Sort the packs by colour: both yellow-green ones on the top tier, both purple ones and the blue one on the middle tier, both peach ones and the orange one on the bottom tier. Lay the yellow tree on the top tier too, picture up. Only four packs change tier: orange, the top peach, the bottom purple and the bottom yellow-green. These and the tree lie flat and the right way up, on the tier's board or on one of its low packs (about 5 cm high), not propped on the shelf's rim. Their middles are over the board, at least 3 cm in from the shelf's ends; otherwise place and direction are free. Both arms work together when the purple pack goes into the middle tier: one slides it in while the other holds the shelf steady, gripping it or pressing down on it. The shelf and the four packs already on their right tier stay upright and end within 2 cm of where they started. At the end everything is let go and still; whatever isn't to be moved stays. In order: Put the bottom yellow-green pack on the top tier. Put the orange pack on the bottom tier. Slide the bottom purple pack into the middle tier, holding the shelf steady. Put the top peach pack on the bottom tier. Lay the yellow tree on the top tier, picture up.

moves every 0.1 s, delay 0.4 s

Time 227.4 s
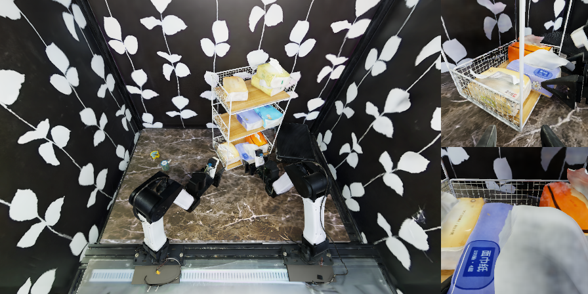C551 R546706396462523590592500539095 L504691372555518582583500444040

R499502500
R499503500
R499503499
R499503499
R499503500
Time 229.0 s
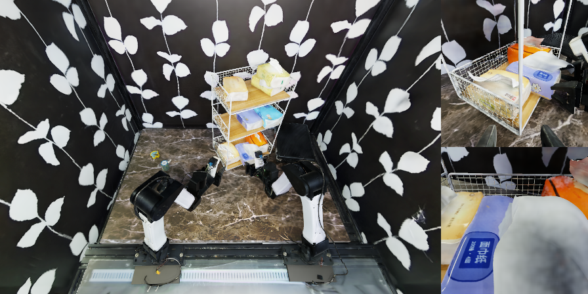C551 R546708396462523590592500539082 L506691373555517582583500444040

R515470468503497501490 L511508513497501502500
R514479471503497501490 L506508507497500502500
R514483470503497501490 L503508503497500502460
R513479468505497501490 L501508500498500502460
R515473464507497501490 L500508499498500502483
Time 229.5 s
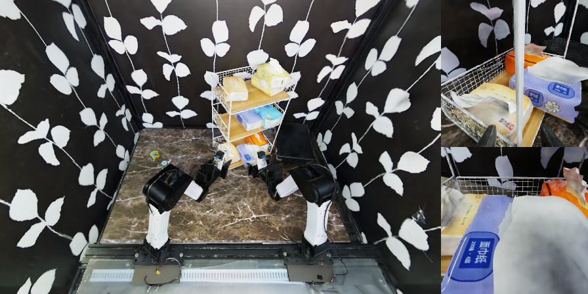C551 R549703389462525589592500540082 L514691383556514582582500443040

R510472477508498502490 L501507499498501501494
R509470478509498502490 L501507499498501501494
R510470475508498501490 L501507499498501501494
R509473476507498501490 L501507498
R504463483506498501490 L501507499
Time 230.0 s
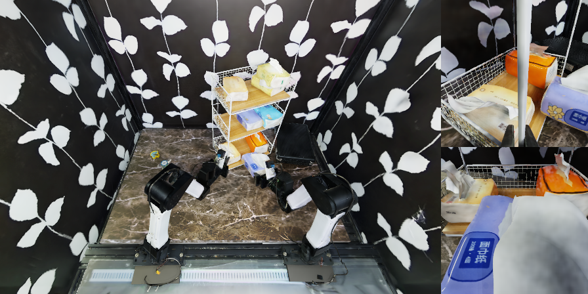C551 R556703374460530587591502541082 L515691385556515582583500444006

R498459489504499500490 L501507499
R494455490 L501507498
R492456494 L501507498
R491461498497500498490 L501507499
R495477500495501497490 L501507498
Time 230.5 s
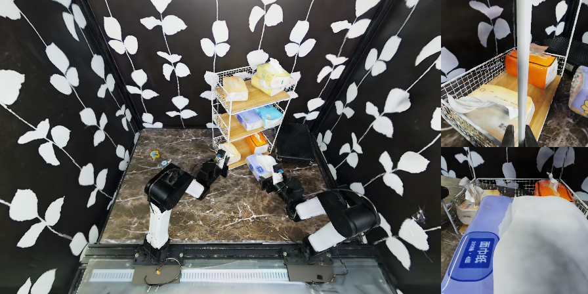C551 R559693365459523588591502542082 L515691385556515582583500444006

R496476499495501497490 L501507498
R495472498496501497490 L501507499
R492458498 L501507499
R494460498 L501507499
R494460498 L501507499
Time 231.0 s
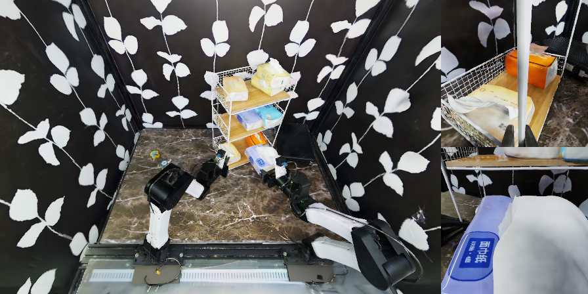C551 R556676364457520588590501544082 L515691385556515582583500444006

R494462497 L501507498
R491454497 L501507498
R494456497502502501490 L501507499
R494456496502503501490 L501507499
R493458494501503501490 L501507498
